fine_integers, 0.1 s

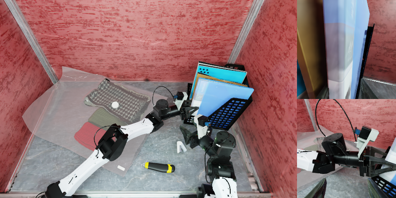R 269 -240 213, 85 49 -17, 50 -87 -1, 60. L 421 -307 159, 21 -96 16, -97 -19 12, 47. Camera -127 -60 872, 64 -1 -77, 0 -100 1
26928,-23995,21297,-21007,-5487,-17681,5955,42107,-30727,15896,12679,-8973,13505,4651

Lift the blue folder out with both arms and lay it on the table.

26922,-23992,21273,-21005,-5490,-17678,5920,42452,-30920,13279,13172,-9052,13392,4641
